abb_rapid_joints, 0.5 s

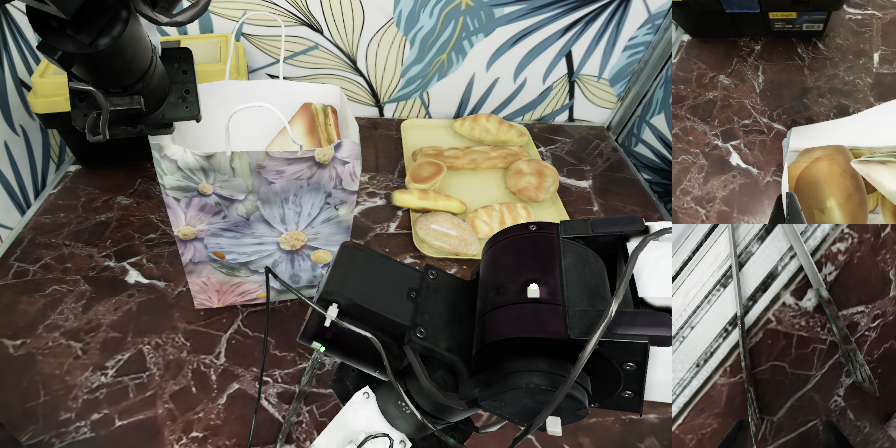R joints 74 82 57 -49 -1 -59, 79 -19 109, 5 27 -96, 73 65 22, 41. L joints -30 82 87 -69 -27 -39, 321 208 264, 56 19 -80, 27 -96 -4, 2. Camera -36 11 511, 67 2 -74, 4 -100 1
T_ROB_R: MoveAbsJ [73.8,81.5,56.8,-49.5,-0.5,-58.5], vmax, fine, tool0;
T_ROB_R: g_MoveTo 41.1;
T_ROB_L: MoveAbsJ [-30.1,81.9,87.4,-68.8,-26.8,-39.2], vmax, fine, tool0;
T_ROB_L: g_MoveTo 2.2;

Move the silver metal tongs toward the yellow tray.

T_ROB_R: MoveAbsJ [75.0,81.8,55.2,-49.0,1.1,-61.2], vmax, fine, tool0;
T_ROB_R: g_MoveTo 39.7;
T_ROB_L: MoveAbsJ [-30.8,81.7,83.8,-65.8,-28.9,-45.3], vmax, fine, tool0;
T_ROB_L: g_MoveTo 0.0;
